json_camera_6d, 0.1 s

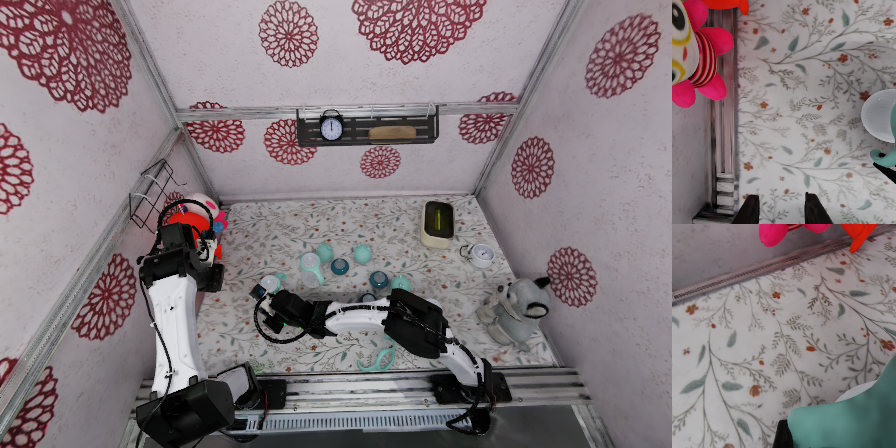R -223 259 846, -78 6 62, 42 -69 59, 9. L -336 150 740, -14 29 95, 99 7 12, 28. Camera 895, -2 -64 -76
{"right": {"position": [-0.223, 0.259, 0.846], "rotation": [-0.468, -0.722, -0.510, 0.418, -0.689, 0.593], "gripper": 0.009}, "left": {"position": [-0.336, 0.150, 0.740], "rotation": [0.029, -0.953, 0.301, 0.990, 0.069, 0.124], "gripper": 0.028}}

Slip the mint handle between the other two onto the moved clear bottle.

{"right": {"position": [-0.223, 0.259, 0.846], "rotation": [-0.468, -0.722, -0.510, 0.418, -0.689, 0.593], "gripper": 0.022}, "left": {"position": [-0.336, 0.150, 0.740], "rotation": [0.028, -0.954, 0.300, 0.990, 0.068, 0.125], "gripper": 0.028}}
